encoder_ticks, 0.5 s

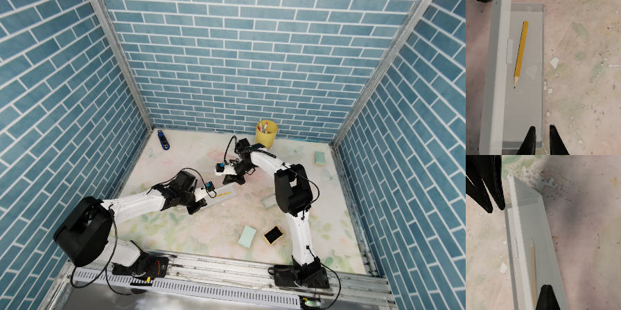R joints 27 128 103 -57 -42 -76, 352 7 80, -22 65 -73, 95 30 -2, 0. L joints -31 83 40 -16 17 25, 254 94 57, 27 -50 -82, -88 -48 0, 14. Camera -122 -42 861, 64 2 -77, 5 -100 2
2355,3502,3215,1404,1566,1180,0,1694,2987,2499,1866,2238,2334,14

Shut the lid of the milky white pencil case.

2354,3458,3090,1491,1566,1187,0,1807,2814,2469,1666,2290,2445,14
